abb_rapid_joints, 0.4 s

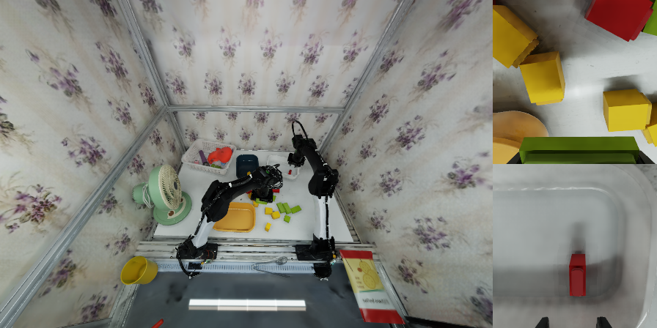R joints 5 138 135 -77 4 25, 503 -263 111, 21 -3 -98, -34 -94 -4, 26. L joints -55 120 106 -74 2 -44, 238 -29 103, 1 -3 -100, -17 -99 3, 62. Camera -148 66 854, 66 -1 -75, 1 -100 2
T_ROB_R: MoveAbsJ [4.6,138.1,135.4,-77.0,4.2,25.1], vmax, fine, tool0;
T_ROB_R: g_MoveTo 26.4;
T_ROB_L: MoveAbsJ [-54.9,119.8,105.8,-74.2,1.6,-43.9], vmax, fine, tool0;
T_ROB_L: g_MoveTo 62.5;

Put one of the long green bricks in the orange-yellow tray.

T_ROB_R: g_MoveTo 27.2;
T_ROB_L: MoveAbsJ [-51.3,101.3,84.5,-66.2,1.6,-43.6], vmax, fine, tool0;
T_ROB_L: g_MoveTo 21.1;
